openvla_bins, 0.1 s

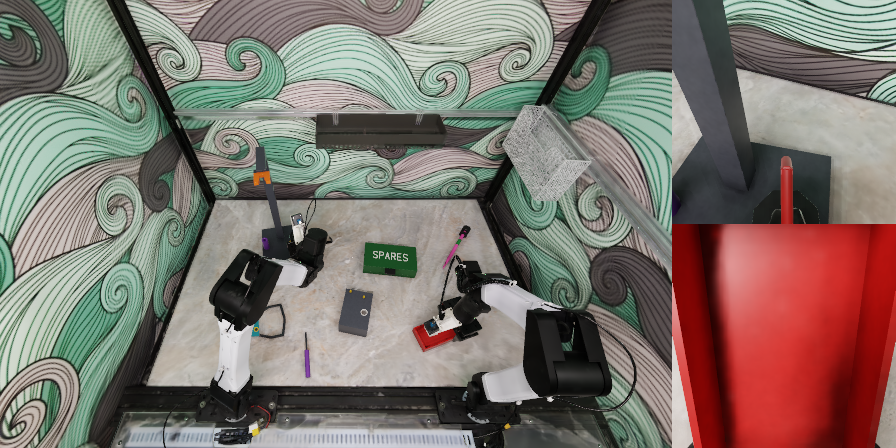R 336 308 868, -13 67 73, -34 -72 61, 66. L -134 29 997, -38 -48 79, 92 -31 26, 5. Camera 879, 0 -64 -77

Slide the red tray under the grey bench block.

128 128 128 128 128 128 167 128 128 128 128 128 128 8
